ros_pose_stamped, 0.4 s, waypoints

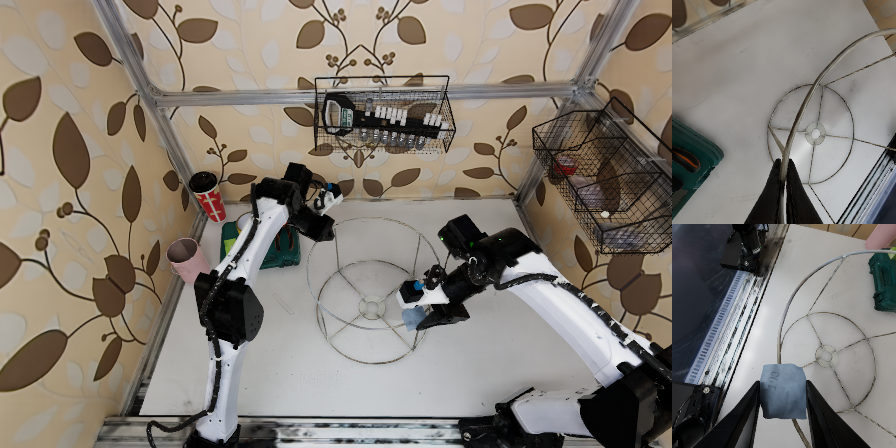R 194 -126 224, -8 62 -78, 99 17 3, 44. L 452 39 195, 15 -50 -85, -72 -65 25, 4. Camera -107 42 879, 66 -3 -75, -9 -100 -4
right_pose: {position: {x: 0.1941, y: -0.1258, z: 0.2237}, orientation: {x: -0.605, y: -0.724, z: -0.224, w: 0.243}}
right_gripper: {position: 0.0436}
left_pose: {position: {x: 0.4522, y: 0.0390, z: 0.1949}, orientation: {x: 0.892, y: -0.362, z: 0.170, w: 0.212}}
left_gripper: {position: 0.0038}

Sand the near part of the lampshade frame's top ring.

right_pose: {position: {x: 0.1994, y: -0.0661, z: 0.2237}, orientation: {x: -0.703, y: -0.611, z: -0.277, w: 0.236}}
right_gripper: {position: 0.0000}
left_pose: {position: {x: 0.4541, y: 0.0392, z: 0.1957}, orientation: {x: 0.894, y: -0.352, z: 0.174, w: 0.217}}
left_gripper: {position: 0.0000}
